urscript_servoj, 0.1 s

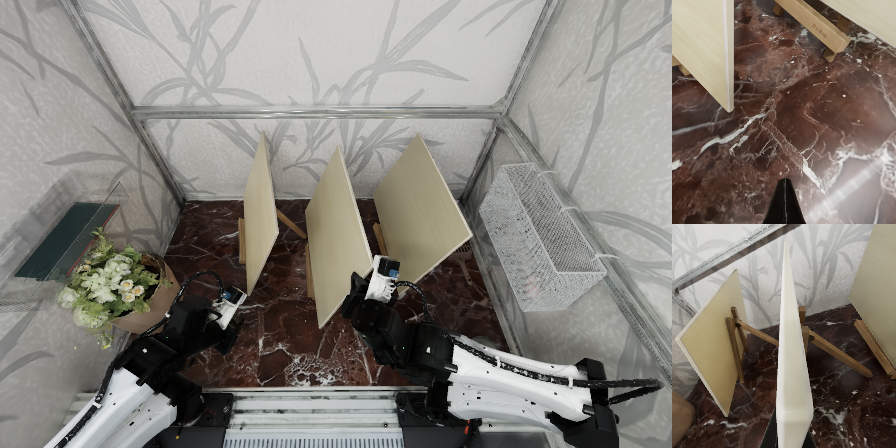R joints 70 51 44 -18 53 46, 215 -101 292, 93 25 -26, 13 -90 -42, 8. L joints -26 32 24 -38 5 5, 184 197 122, 57 -38 -73, -55 -83 0, 0. Camera -119 -57 880, 64 0 -77, 0 -100 0
servoj([1.2285, 0.8888, 0.7655, -0.3135, 0.9186, 0.7985]) # right
rq_move(233) # right
servoj([-0.4532, 0.5542, 0.4180, -0.6718, 0.0945, 0.0879]) # left
rq_move(255) # left

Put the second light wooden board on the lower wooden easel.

servoj([1.2410, 0.8651, 0.6930, -0.2245, 0.9687, 0.7934]) # right
rq_move(255) # right
